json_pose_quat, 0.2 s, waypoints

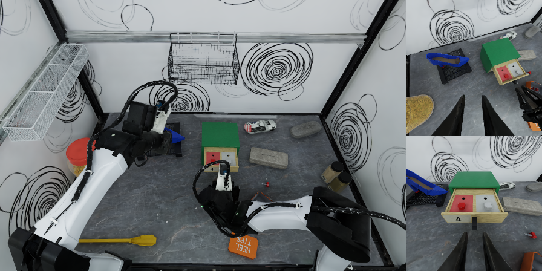R 304 -16 126, 94 -2 -34, -2 -100 0, 27. L 356 177 285, 66 -24 -71, -34 -94 0, 30. Camera -117 58 861, 64 -1 -76, 0 -100 1
{"right": {"position": [0.304, -0.016, 0.126], "rotation": [0.007, 0.820, -0.007, 0.573], "gripper": 0.027}, "left": {"position": [0.356, 0.177, 0.285], "rotation": [0.067, 0.911, -0.160, 0.374], "gripper": 0.030}}

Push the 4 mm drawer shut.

{"right": {"position": [0.337, -0.009, 0.123], "rotation": [-0.012, 0.816, 0.011, 0.578]}, "left": {"position": [0.356, 0.176, 0.285], "rotation": [0.067, 0.911, -0.161, 0.373]}}
